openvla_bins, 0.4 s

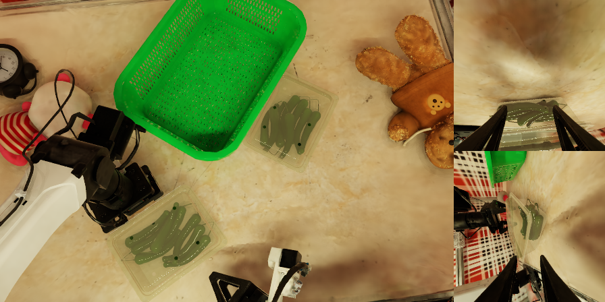R -9 224 636, -69 -41 59, 37 51 78, 39. L -163 104 703, 19 39 90, 82 -57 7, 72. Camera 749, 0 -28 -96

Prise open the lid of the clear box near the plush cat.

128 128 128 128 128 128 102 132 138 125 108 130 115 193
